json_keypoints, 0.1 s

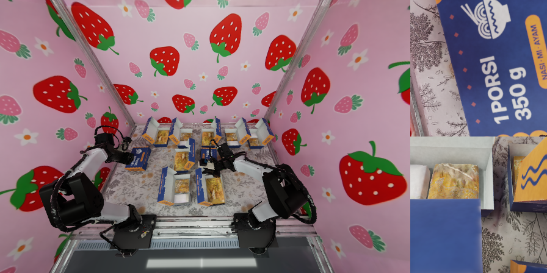R 232 -48 107, -5 78 -62, 100 7 1, 2. L 321 430 126, 39 11 -92, -20 -96 -20, 73. Camera -73 -51 800, 64 -1 -77, -1 -100 0
{"right": {"points": [237.8, -141.8, 181.5, 221.1, -48.7, 106.8, 242.9, -47.1, 107.2]}, "left": {"points": [275.0, 416.7, 235.6, 311.9, 385.8, 116.2, 330.8, 475.1, 135.3]}}

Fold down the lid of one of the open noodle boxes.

{"right": {"points": [234.0, -142.2, 181.9, 215.8, -48.9, 108.0, 235.7, -47.2, 108.0]}, "left": {"points": [275.1, 416.6, 235.6, 311.9, 385.5, 116.1, 330.8, 475.5, 135.4]}}
